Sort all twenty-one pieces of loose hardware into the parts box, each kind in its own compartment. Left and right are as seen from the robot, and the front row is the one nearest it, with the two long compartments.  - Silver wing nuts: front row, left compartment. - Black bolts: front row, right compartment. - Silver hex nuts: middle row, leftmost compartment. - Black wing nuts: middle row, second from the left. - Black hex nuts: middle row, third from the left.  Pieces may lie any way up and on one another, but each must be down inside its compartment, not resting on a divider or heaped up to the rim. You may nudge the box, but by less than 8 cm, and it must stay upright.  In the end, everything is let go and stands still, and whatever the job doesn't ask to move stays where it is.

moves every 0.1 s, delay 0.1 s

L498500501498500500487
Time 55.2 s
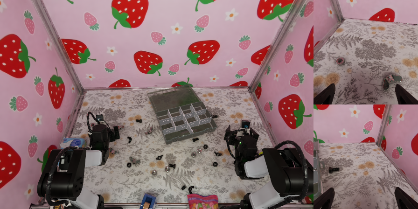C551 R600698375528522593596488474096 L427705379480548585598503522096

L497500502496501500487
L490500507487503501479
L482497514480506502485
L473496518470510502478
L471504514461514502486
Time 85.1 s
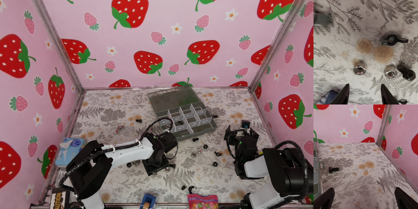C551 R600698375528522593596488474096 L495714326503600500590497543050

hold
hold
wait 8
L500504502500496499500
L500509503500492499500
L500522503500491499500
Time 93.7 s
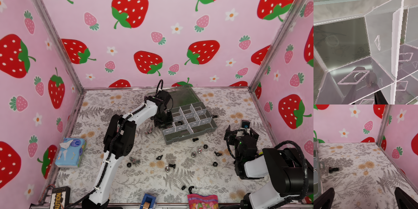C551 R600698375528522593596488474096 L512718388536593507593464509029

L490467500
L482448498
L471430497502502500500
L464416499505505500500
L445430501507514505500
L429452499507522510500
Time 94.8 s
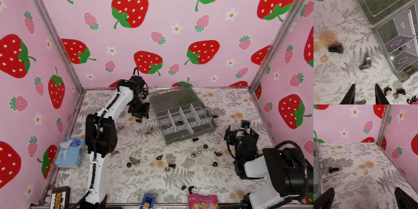C551 R600698375528522593596488474096 L480698390525597505594477475032

L406531497505551521506
L422532498504545517507
L437528503504538514500
L461515507505527510500
L477508506504518507500
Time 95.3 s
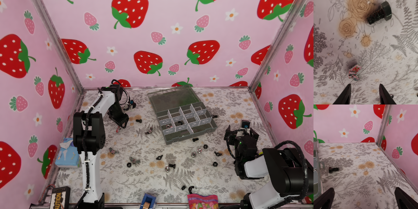C551 R600698375528522593596488474096 L445713388506600498571494430045

L488504502502511505500
L491502499500506504500
L492501498500503503500
L492500497499502503500
L493500496499501502500
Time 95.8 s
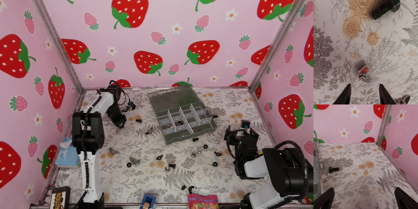C551 R600698375528522593596488474096 L443715390503600501563499422045

L493499496
L494499496
L496498497
L497497499
L498497499
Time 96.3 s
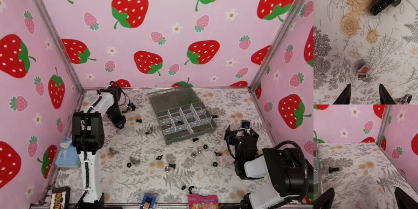C551 R600698375528522593596488474096 L442715389501600500561499421045

L498497500
L499497500
L499496500
L499497500
L500497500
L500497500
L500498500
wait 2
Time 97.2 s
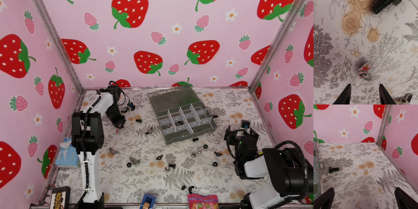C551 R600698375528522593596488474096 L442715389501600501561500421045

hold
L500505500499498500500
L500510501499496500500
L500522501499495500500
L500534502499495500500
L499535502499496500500
L500530504500497500500
L500524505
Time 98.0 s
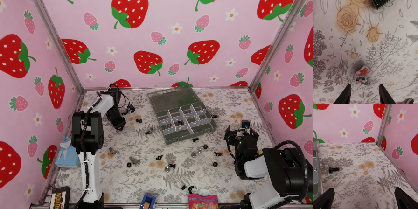C551 R600698375528522593596488474096 L442719388501600501563500423045

L500522503
L500520502
L500520500497498500500
L501520499497498500500
L500520499497498500500
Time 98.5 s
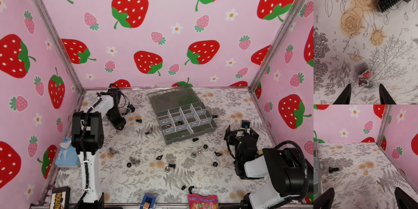C551 R600698375528522593596488474096 L441720389501600503564501423045

L500518499497498500500
L501511499
L500504500
hold
hold
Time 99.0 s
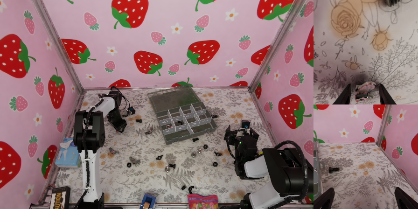C551 R600698375528522593596488474096 L442725389501600500565499424045

hold
hold
hold
L500499500500501500460
L500499500500501500460
L500499500500501500475
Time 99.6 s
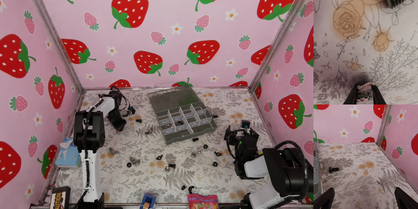C551 R600698375528522593596488474096 L441725389501600500565499424022

L501499500500501500481
L501499500500501500481
L500499500500501500481
L500493500
L501488500
L510466499501502499490
L518445499503503499490
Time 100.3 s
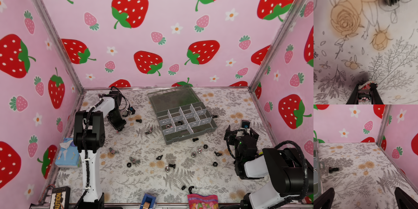C551 R600698375528522593596488474096 L441725389501600499565499424019

L543432497506506497490
L567425492509509495490
L588440487510511493490
L596459484510511491490
L594476484510510490490
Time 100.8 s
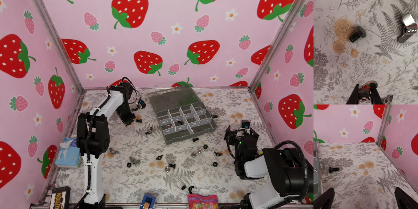C551 R600698375528522593596488474096 L461706387504600506556503417020

L591486487511509490490
L593485492514508490490
L597480497517508488490
L600478501519508488490
L600477504520508489490
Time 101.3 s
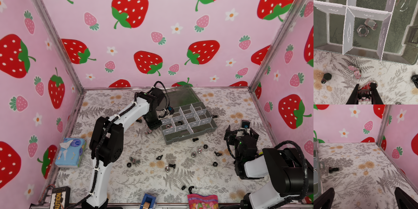C551 R600698375528522593596488474096 L497704379513598513541507409020

L591481508519506490490
L581491508516505491490
L557509512511502494490
L541520518509499495490
L528528521507498495490
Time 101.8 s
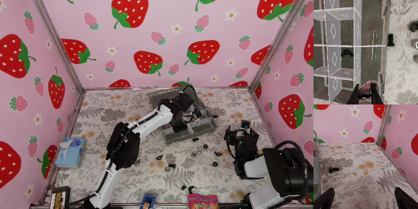C551 R600698375528522593596488474096 L527704377523594525530518406020

L522530521506498496490
L514523516504498497490
L507517508501498498490
L506505506501498497490
L507499506502498497490
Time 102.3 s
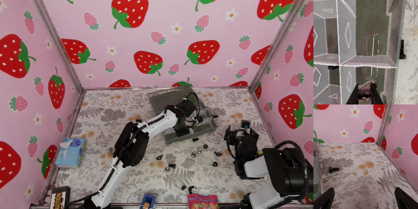C551 R600698375528522593596488474096 L530716380521595524530517406020

L507498506502499497490
L507498506502499497490
L507498506503499497490
L507498506503499497490
L507498506503499497490
L505498505502499497490
L504499503
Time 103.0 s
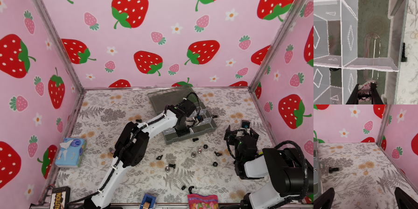C551 R600698375528522593596488474096 L531716381523594526532518407020

L502499502
hold
hold
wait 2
L500501499500500500514
L500501499500500500506
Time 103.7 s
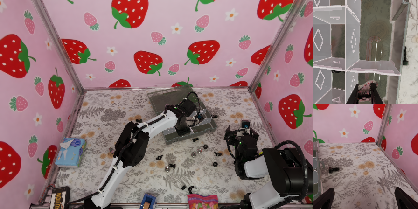C551 R600698375528522593596488474096 L532716381524593527532519407020

L500501499499500500505
hold
L499501498
L499501498
L499501499
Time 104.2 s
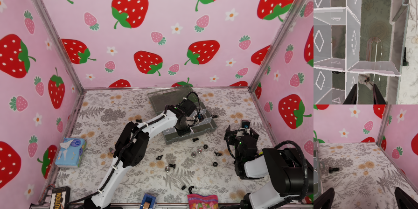C551 R600698375528522593596488474096 L532716382524593527532519407026

L497496497
L496491496
L491471491
L487451486
L483438485501501500500
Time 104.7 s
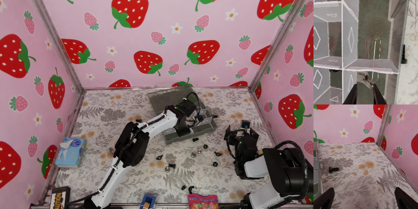C551 R600698375528522593596488474096 L531716380522594525532517407026

L483427487503501499500
L470439498504506501500
L457458508504510504500
L434476518504516509506
L419486523503521513506
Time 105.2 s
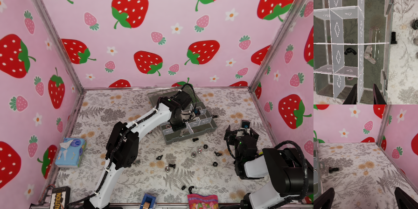C551 R600698375528522593596488474096 L522701380522594525528519406027

L413492523503526515511
L415492524503530515508
L420502523503533514512
L423512524502534514508
L436522521501531512500
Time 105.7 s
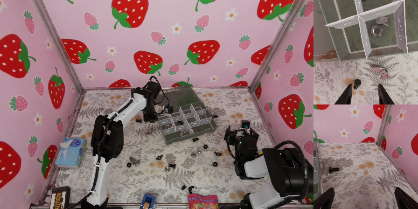C551 R600698375528522593596488474096 L486704393511597522503521402044

L450529519500527511500
L474529511500521508500
L490524504499515506500
L500511499500511503500
L501502500501507502500
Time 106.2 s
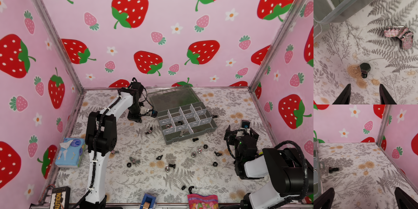C551 R600698375528522593596488474096 L469712399506598519481520404046

L501501498500505502500
L500501497500504502500
L500501497499503502500
L500501496499503502500
L500501496
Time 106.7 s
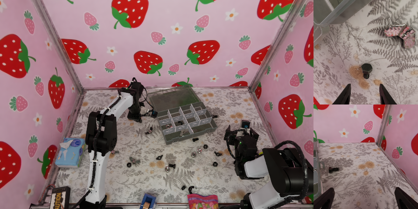C551 R600698375528522593596488474096 L469712400507598520476521405046

L500501496
L500501497
L500501497
L501501497
L501501498
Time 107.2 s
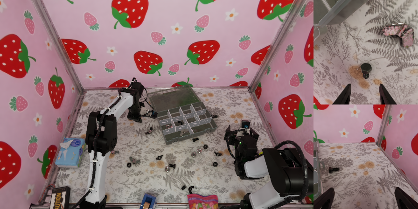C551 R600698375528522593596488474096 L469712400506598520475521405046

hold
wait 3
L500506502
L501511504
L502523506
L503532509
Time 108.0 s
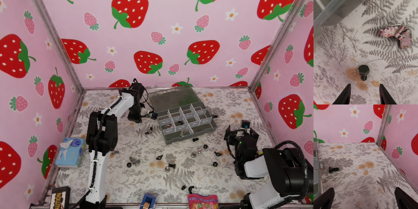C551 R600698375528522593596488474096 L469715399505598518474518405046

L503528509
L503520509
L502507508504500498500
L502500508504500498500
L502498506503500499500
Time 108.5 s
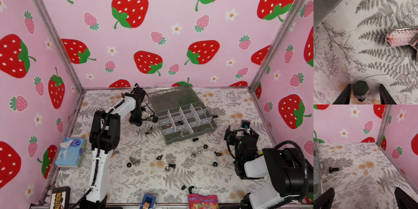C551 R600698375528522593596488474096 L470724400505599516474517405046

L502497505503499499500
L502497505503499499500
L501497505503500499500
L501497505503500499500
L501498505503500499500
L501498505503500499500
L502498505
L501498504
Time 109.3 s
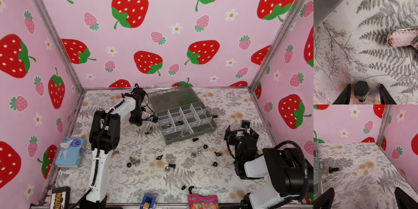C551 R600698375528522593596488474096 L470724401505598518474518405046

L501498502
hold
hold
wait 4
L500499499499500500460
L500499499499500500460
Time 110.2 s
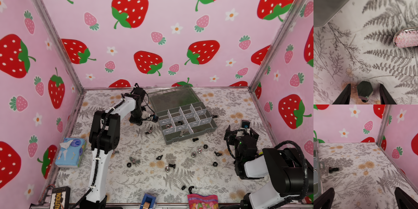C551 R600698375528522593596488474096 L470724402506598519474520406046

L500499499499500500474
L500499499499500500478
L500499499499500500478
L500499499499500500478
L499495498
L499490497
L504470493500499498490
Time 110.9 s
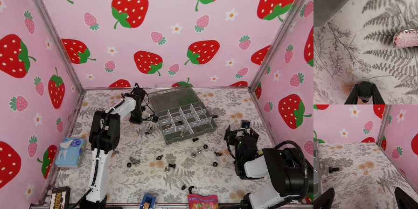C551 R600698375528522593596488474096 L470724402506598519474520405023

L510451490501498496490
L531428485502494489490
L552411482505490482490
L573421480504487476490
L584440477502485472490
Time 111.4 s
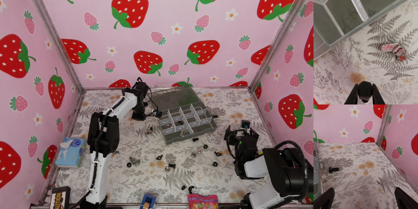C551 R600698375528522593596488474096 L476711398509598519478521405023

L587467480498483470490
L587483485497482469490
L590486492498482466490
L595482497500483463490
L600475500501484461490
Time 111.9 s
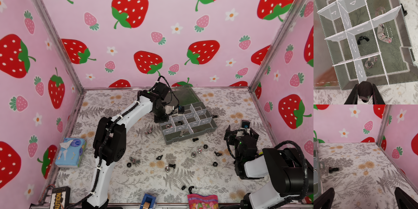C551 R600698375528522593596488474096 L512699388537590523503523403023

L604472502501485459490
L599474503499487461490
L593481504498488464490
L576501511496490473490
L565509519498491480490
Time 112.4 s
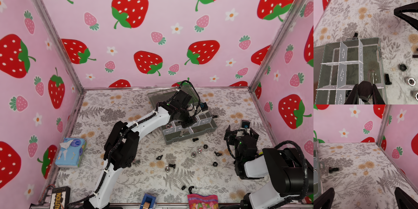C551 R600698375528522593596488474096 L547695383563572529525516405023

L556516527501493486490
L550522531502494491490
L542520528504495493490
L534517523504496495490
L516515513501497498490
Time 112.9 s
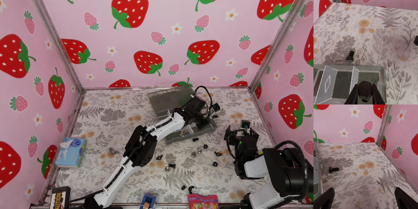C551 R600698375528522593596488474096 L567707390569565531532510406023

L505513508499498500490
L499508505
L500501507
L502498508502499497490
L503496509502499497490
